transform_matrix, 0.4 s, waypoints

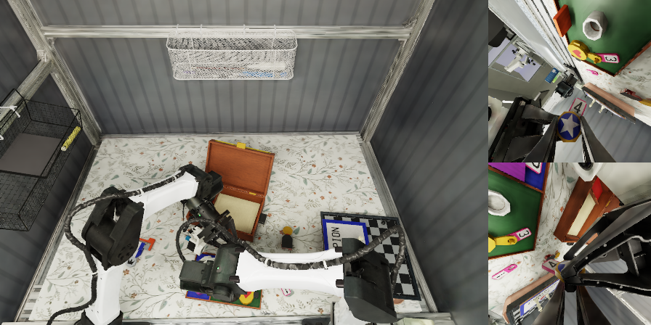R 179 -49 155, 73 -17 -67, 69 26 68, 17. L 189 -21 141, -65 -63 -42, 73 -35 -59, 33. Camera -122 -49 882, 63 -1 -77, -2 -100 0
right matrix: -0.054 0.687 0.725 0.179 0.951 0.256 -0.171 -0.049 -0.303 0.681 -0.667 0.155; gripper: 0.017
left matrix: -0.225 0.728 -0.648 0.189 0.688 -0.353 -0.635 -0.021 -0.690 -0.589 -0.421 0.141; gripper: 0.033

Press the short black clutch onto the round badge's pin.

right matrix: -0.059 0.701 0.711 0.179 0.964 0.226 -0.143 -0.031 -0.261 0.677 -0.689 0.148; gripper: 0.000
left matrix: -0.243 0.721 -0.648 0.190 0.665 -0.362 -0.653 -0.025 -0.706 -0.590 -0.392 0.143; gripper: 0.000
